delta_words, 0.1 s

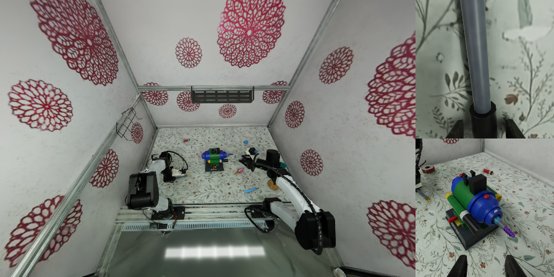R 225 688 410, -78 36 52, 55 1 83, 35. L -261 861 347, 5 100 1, 20 -1 -98, 39. Camera 878, 0 76 65, 100 0 0

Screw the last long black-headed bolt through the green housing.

R right 0 tipaway 0 open 1 L right 0 tipaway 0 close 6
